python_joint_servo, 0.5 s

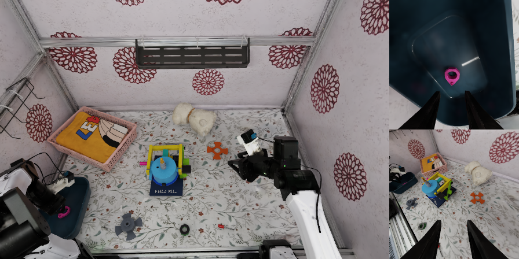R joints 0 55 55 -42 -38 -19, 266 -200 265, 58 61 -54, 65 -74 -14, 44. L joints 38 88 56 -58 0 66, 192 460 74, 1 0 -100, -46 -89 0, 44. Camera -136 -55 900, 65 -1 -76, -2 -100 0
right.servo_j([-0.004, 0.965, 0.953, -0.740, -0.665, -0.339])
right.gripper.move(0.044)
left.servo_j([0.671, 1.530, 0.969, -1.015, -0.003, 1.148])
left.gripper.move(0.044)

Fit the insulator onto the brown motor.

right.servo_j([-0.019, 0.917, 0.913, -0.762, -0.637, -0.367])
right.gripper.move(0.045)
left.servo_j([0.673, 1.545, 0.967, -1.004, -0.011, 1.139])
